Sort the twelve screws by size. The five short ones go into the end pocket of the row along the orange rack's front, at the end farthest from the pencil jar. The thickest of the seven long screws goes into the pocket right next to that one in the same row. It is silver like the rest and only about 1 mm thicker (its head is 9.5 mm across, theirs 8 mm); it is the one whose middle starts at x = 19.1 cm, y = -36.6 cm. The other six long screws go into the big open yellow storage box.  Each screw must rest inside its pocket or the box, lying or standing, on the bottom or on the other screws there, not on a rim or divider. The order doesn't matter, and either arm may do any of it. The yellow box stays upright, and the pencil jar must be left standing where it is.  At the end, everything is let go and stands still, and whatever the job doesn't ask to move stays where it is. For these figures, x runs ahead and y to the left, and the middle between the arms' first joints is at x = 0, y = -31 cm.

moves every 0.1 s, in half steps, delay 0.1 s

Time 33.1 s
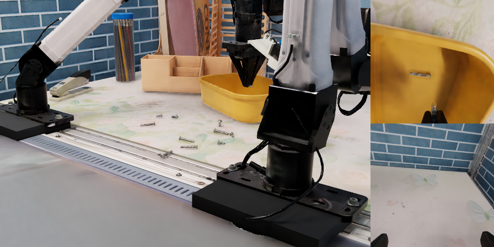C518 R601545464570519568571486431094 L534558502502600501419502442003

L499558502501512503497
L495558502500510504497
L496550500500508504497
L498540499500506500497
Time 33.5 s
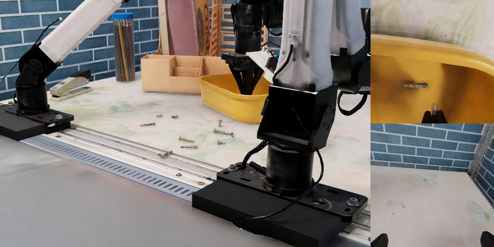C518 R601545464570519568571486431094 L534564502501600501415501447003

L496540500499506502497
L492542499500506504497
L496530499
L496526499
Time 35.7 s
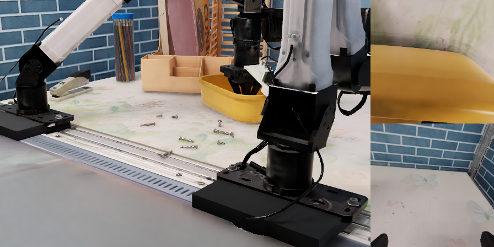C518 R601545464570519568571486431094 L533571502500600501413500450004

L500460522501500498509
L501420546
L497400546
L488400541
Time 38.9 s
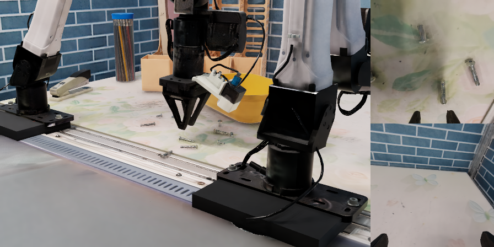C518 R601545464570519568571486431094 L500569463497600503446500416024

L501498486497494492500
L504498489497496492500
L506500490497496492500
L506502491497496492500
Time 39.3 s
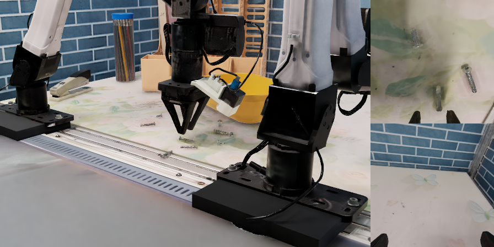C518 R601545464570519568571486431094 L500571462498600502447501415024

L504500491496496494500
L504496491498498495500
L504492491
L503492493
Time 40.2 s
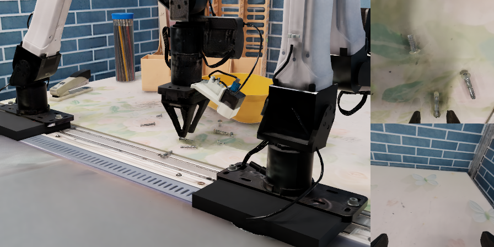C518 R601545464570519568571486431094 L500572461499600502447501415024

L501492498
L501494498
L501494498
L501494498
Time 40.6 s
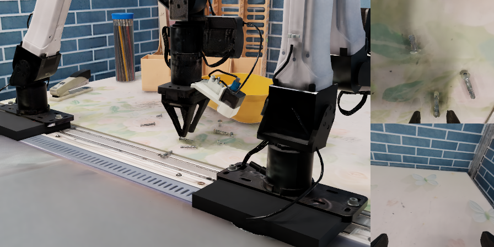C518 R601545464570519568571486431094 L500571461500600502448501415024

L500498500
hold
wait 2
L501506498498498499500
L499512497500494500500
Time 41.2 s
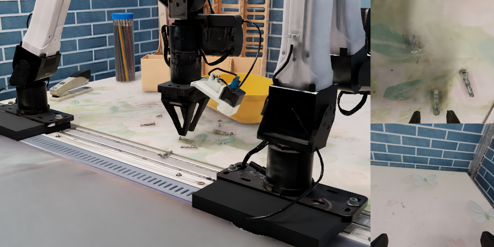C518 R601545464570519568571486431094 L500571461500600501448501415024

L499518497500492500500
L501514498500494500500
L501516498
L501518498
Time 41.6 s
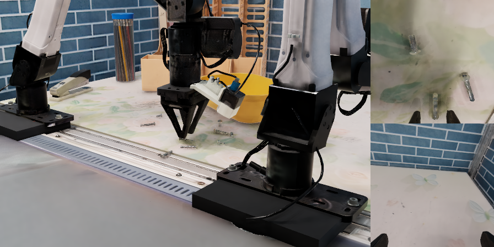C518 R601545464570519568571486431094 L500572460501600501450502413024

L500518500
L500520500
L498518499
L497518501
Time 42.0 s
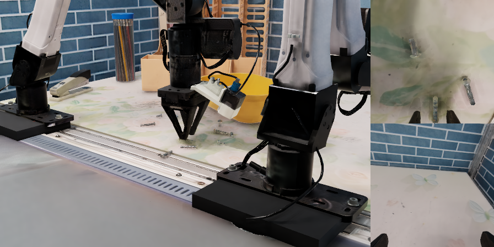C518 R601545464570519568571486431094 L500573460502600501450502413024

L496516500
L495516502
L497516503
L497516503
L497514501
L497514501
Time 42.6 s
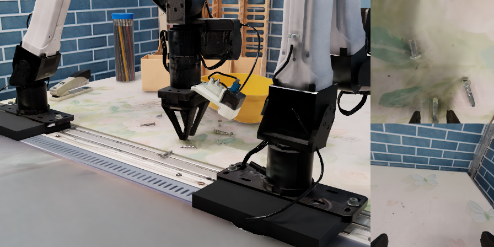C518 R601545464570519568571486431094 L500573460502600501450502413024

L497510501
L500504500
hold
hold
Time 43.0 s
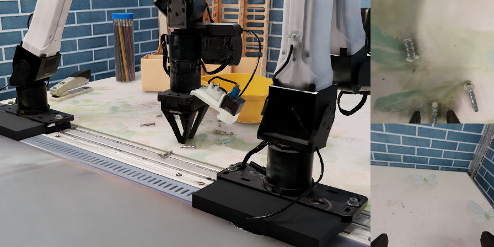C518 R601545464570519568571486431094 L500575460501600501451501413024

hold
L502500501498500499476
L502498501498500499476
L500498500498500499491
hold
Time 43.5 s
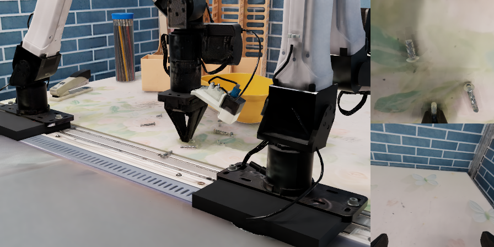C518 R601545464570519568571486431094 L500575460501600501451502413003

L499486502
L501474503
L502456505
L506438507
L516412515
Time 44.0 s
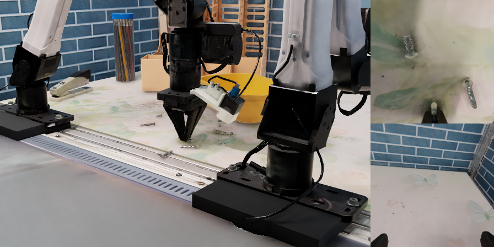C518 R601545464570519568571486431094 L499574460499600501451501413003

L520394525
L529386542500494496497
L529390552500490494497
L512422541501492498497
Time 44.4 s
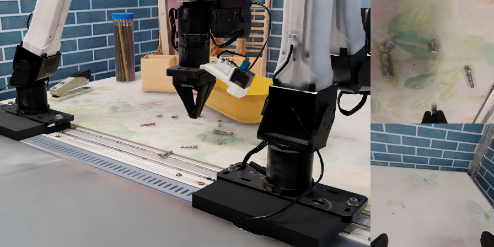C518 R601545464570519568571486431094 L505562463502600500453501412003

L496450526
L489470513
L493474508
L498474506
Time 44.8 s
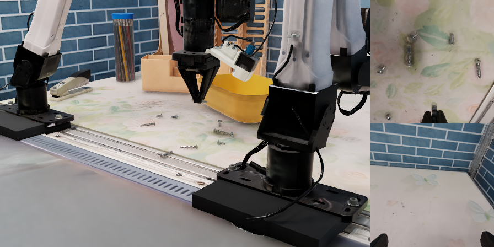C518 R601545464570519568571486431094 L506557467500600501456501410003

L500474504500502494497
L503474503500502494497
L504478501500502494497
L504488501
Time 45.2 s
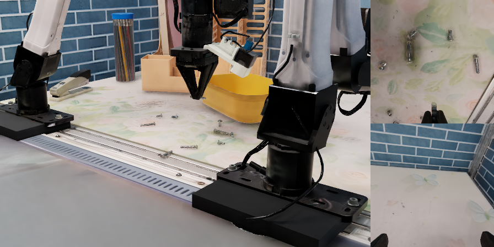C518 R601545464570519568571486431094 L505555467501600501456501410003

hold
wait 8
L519500523500496500497
L539496543501494498497
L555494561501484496497
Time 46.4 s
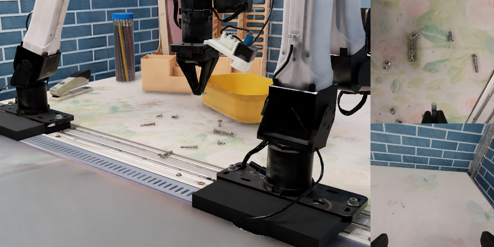C518 R601545464570519568571486431094 L507553468503600500456502410003

L561504567501478496497
L555512567501474498497
L555514563501472498497
L557512563501470496497
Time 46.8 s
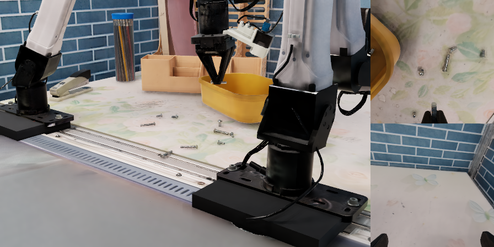C518 R601545464570519568571486431094 L517550478509600501466504406003

L558510564500468496497
L556514565500468496497
L555520567498466495497
L551530567498466495497
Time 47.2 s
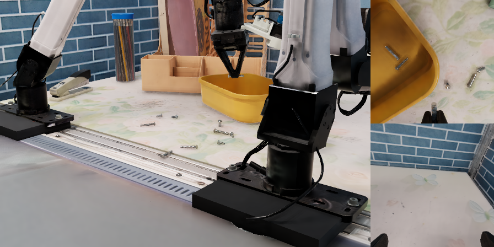C518 R601545464570519568571486431094 L527549489514599503480505402003

L551540567496466494497
L545554565496466494497
L545562565496466490497
L538570556496468490497
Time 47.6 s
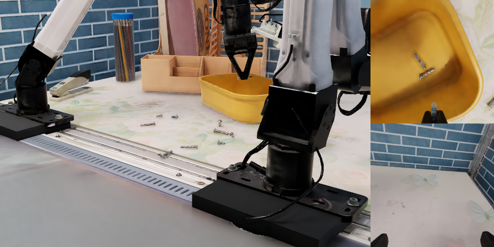C518 R601545464570519568571486431094 L532553499515599504496505400003

L530572544496470490497
L521574534495474491497
L516562519495482496497
L515554517495486496497
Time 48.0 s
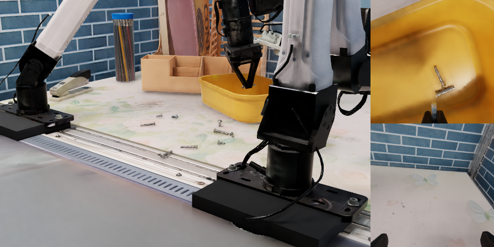C518 R601545464570519568571486431094 L535560506520598505509503401003

L512550513495488496497
L506554513495488496497
L502554512496488499497
L504548510496488499497
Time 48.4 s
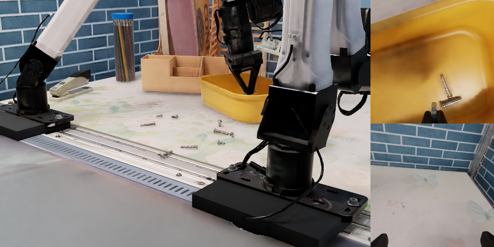C518 R601545464570519568571486431094 L536564508522597506514503401003

L508542512496490499497
L506544511496490499497
L501548513496490500497
L496546509495492502497
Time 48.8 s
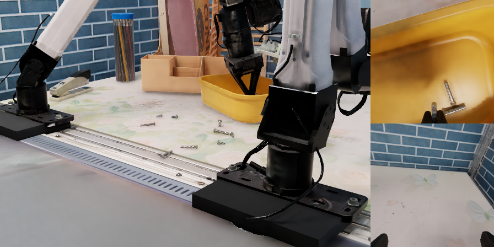C518 R601545464570519568571486431094 L537565510524597506517502401003

L498542506495494502497
L499536502495494502497
L500534500497496503497
L498534499497496503497
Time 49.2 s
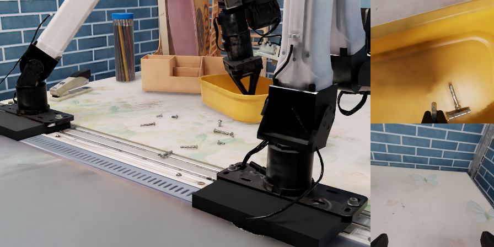C518 R601545464570519568571486431094 L537567511524597507518502402003

L498534499497496503497
L496532499497496503497
L498520499
L502506501
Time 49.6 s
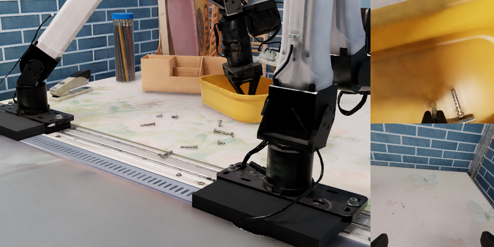C518 R601545464570519568571486431094 L536571510522597506520502402003

L504496501
L502496501
L500496500
hold
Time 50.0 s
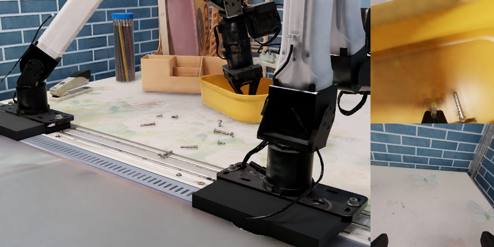C518 R601545464570519568571486431094 L537571511523597506521501402003

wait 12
L500496500500502500514
L500496500500500500512
L488456497500500500509
L479414494
L464378488499500502510
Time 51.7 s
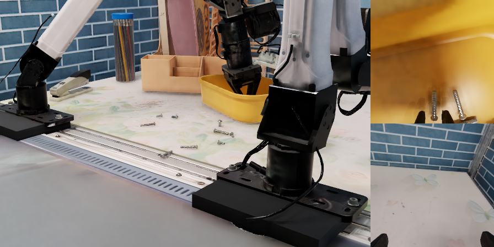C518 R601545464570519568571486431094 L535571510521598506521501402015

L460352482498500499510
L453368477498500499506
L441400470499500504500
L424442463497498512500
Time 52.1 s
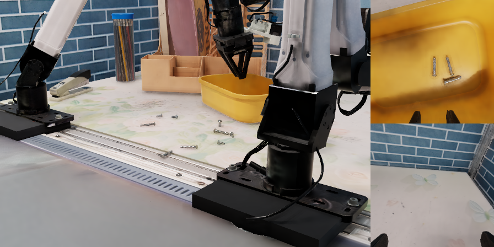C518 R601545464570519568571486431094 L530552509522597506521501402024

L416470456497500514500
L408492450496500516500
L411498452497500514500
L416502456497498512500
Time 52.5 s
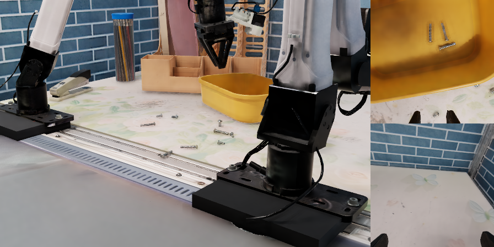C518 R601545464570519568571486431094 L517547504515599504521501402024

L423508456498498510500
L426516458497498507500
L431522457497498507500
L436528460498498506500
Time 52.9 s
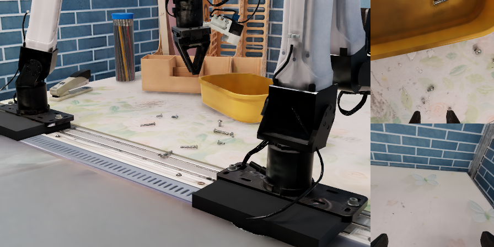C518 R601545464570519568571486431094 L502550498507600503522501402024

L443532460499498504500
L445538459499498504500
L447540460499496504500
L453544462497496503500
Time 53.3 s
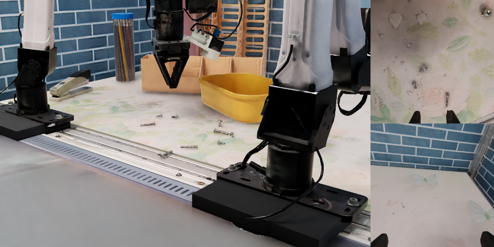C518 R601545464570519568571486431094 L491556493502600502522502402024

L460542465
L474530473498496499500
L484524476
L491520479500498494500
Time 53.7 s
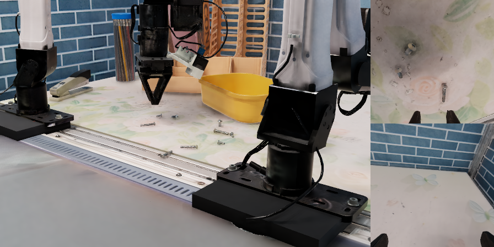C518 R601545464570519568571486431094 L482563489497600501523501403024

L487520480500500494500
L488518480
L493512484
L499510487
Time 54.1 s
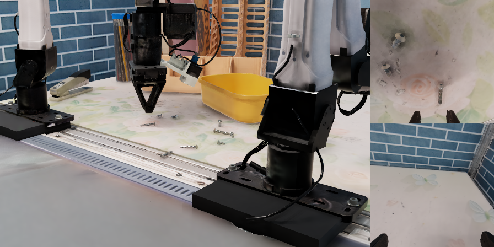C518 R601545464570519568571486431094 L479567486498600501523501403024

L502510490
L503512493
L503514493
L502516494
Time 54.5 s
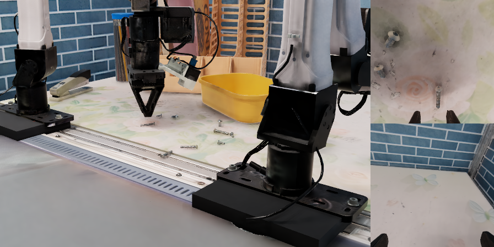C518 R601545464570519568571486431094 L479569486500600501523501403024

L502512494
L502508494
L500506494
L500506494
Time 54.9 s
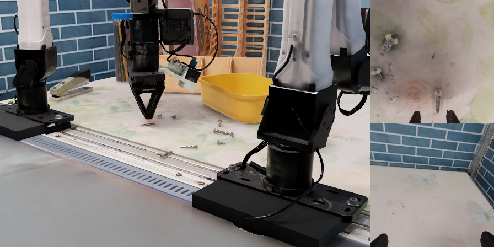C518 R601545464570519568571486431094 L479570486501600501524500403024

L498506495
L498506495
L498506495
L497506497
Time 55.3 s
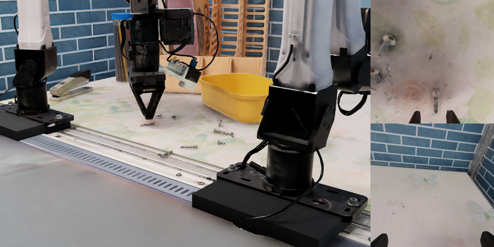C518 R601545464570519568571486431094 L479570485501600500523500403024

L498504499
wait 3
L500506500
L500512500
L500518500
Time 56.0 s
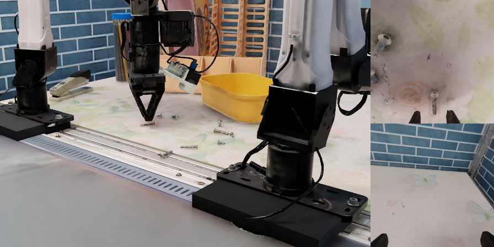C518 R601545464570519568571486431094 L479571485500600501523500403024

L500518500
L503514499
L504510500
L504508500
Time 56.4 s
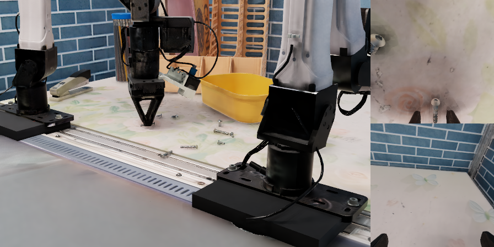C518 R601545464570519568571486431094 L479574485500600501523501403024

L503506499
hold
hold
hold
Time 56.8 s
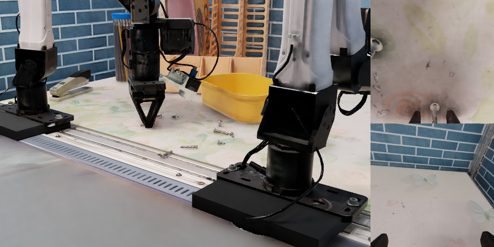C518 R601545464570519568571486431094 L479575485500600501523500403024

hold
hold
L500500500500500500476
L500500500500500500476
L500500500500500500491
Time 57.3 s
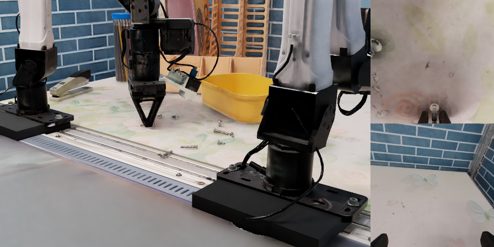C518 R601545464570519568571486431094 L479575485500600501523500403006

hold
L502486501
L504474501
L506456500
L513436501
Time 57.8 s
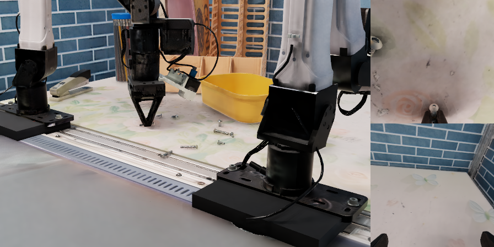C518 R601545464570519568571486431094 L479574485499600501523501403003

L525412508
L531396514
L539398526
L539406537
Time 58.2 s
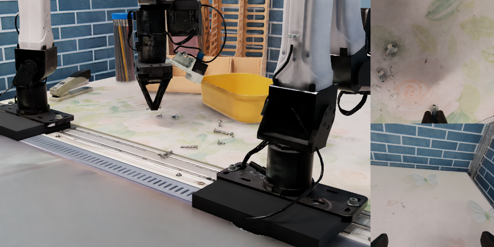C518 R601545464570519568571486431094 L484564485501600501523500403003

L520438532
L499470519499502508497
L484492509500504511497
L486494507502504507497
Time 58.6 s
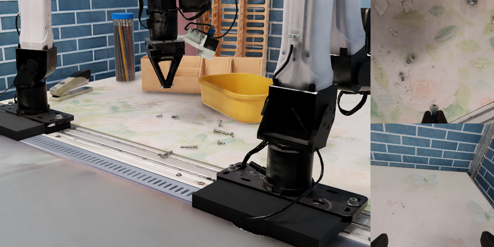C518 R601545464570519568571486431094 L489555488502600501524500403003

L494492509
L500490506
L502490507
L504490506
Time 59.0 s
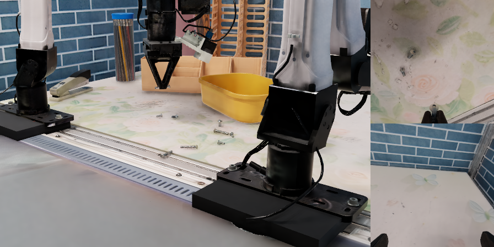C518 R601545464570519568571486431094 L487555488499600501523501403003

L505492504
L504494501
hold
hold
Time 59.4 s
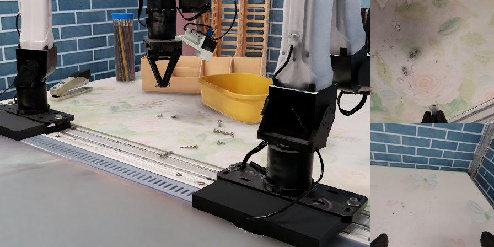C518 R601545464570519568571486431094 L487554489500600501523501403003

L527494513
L554488526
L576490537500500496497
L579500540501500496497
L569506538501502496497
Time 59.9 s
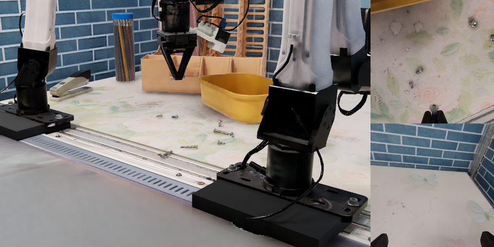C518 R601545464570519568571486431094 L497551493503600501524500403003

L571504539501504496497
L573502540502504494497
L576502541503504493497
L574506540503504493497
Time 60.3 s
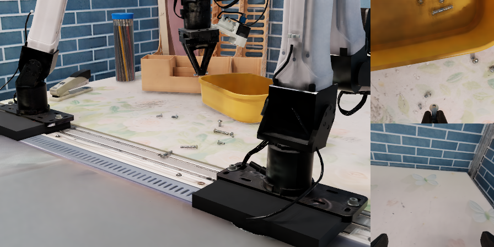C518 R601545464570519568571486431094 L510550500508600501524499403003

L574510540503504493497
L574520540503504493497
L574528540503504493497
L570544541503504493497
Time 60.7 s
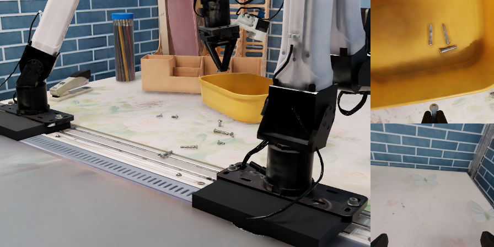C518 R601545464570519568571486431094 L522549507514599503523499403003

L568556540503504493497
L555568535504504491497
L547568527504504491497
L539562522503504488497
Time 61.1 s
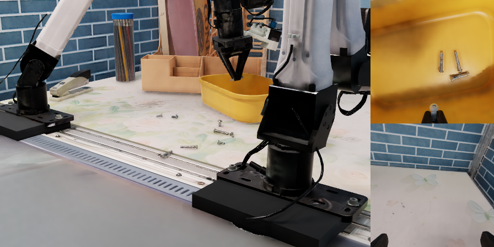C518 R601545464570519568571486431094 L530556513516599504522500402003

L527552513501502492497
L516554509
L512554507501502496497
L509554506
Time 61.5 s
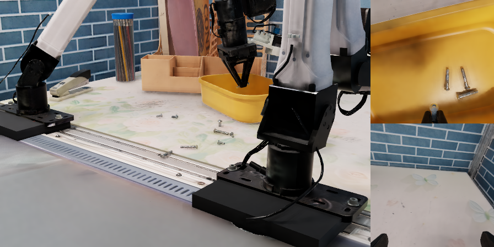C518 R601545464570519568571486431094 L533561515520598505521500402003

L507554505501502498497
L507548505
L506548507501500496497
L504548506
